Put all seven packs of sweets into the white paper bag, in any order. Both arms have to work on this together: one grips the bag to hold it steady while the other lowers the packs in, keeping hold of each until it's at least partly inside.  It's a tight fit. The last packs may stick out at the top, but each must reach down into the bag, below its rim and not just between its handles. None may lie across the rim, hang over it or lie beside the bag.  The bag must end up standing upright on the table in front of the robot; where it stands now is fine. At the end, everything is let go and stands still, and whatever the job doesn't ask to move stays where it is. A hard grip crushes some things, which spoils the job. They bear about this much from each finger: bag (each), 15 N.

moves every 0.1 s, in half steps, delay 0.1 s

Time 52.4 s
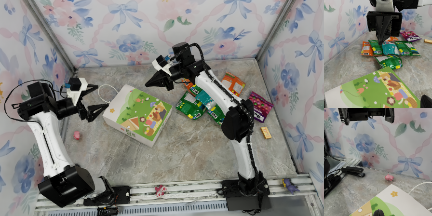C561 R478663369409511461461502592000 L440650348582524552554499416092

R502494498
R502494498
R506510494503518484540 L472532526480486491460
R511526491506534466540 L445562551461470480460
R529540490511550453535 L426588572448460469471
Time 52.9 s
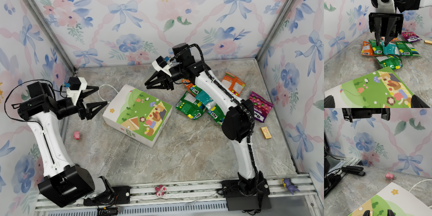C561 R478666368408514463463505593029 L438652350581524554556495417063

R543536492519556447513 L419596581444454465491
R567544492525558443506 L421588584448452461500
R584558499528560437500 L421580580452450459500
R606578498528558433500 L424568574458448456500
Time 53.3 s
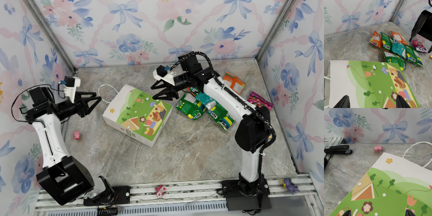C561 R485673364409539486489508599052 L428668359574526562567460438045

R618586499530556432500 L426560568463448452500
R624590497532554430500 L431550558467448448500
R626590497534552430500 L433538550471450444500
R622588501538550428500 L442534541475452440500
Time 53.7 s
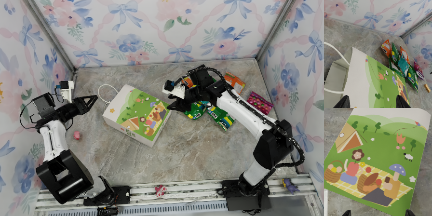C561 R502687360427567513515498599052 L420681366564525573563429469045

R622590505538550428500 L448532533479454439500
R619588513540548428500 L460546530481458439500
R617586519544550430500 L468556530485460441500
R611582524548550433500 L480564531489466449500
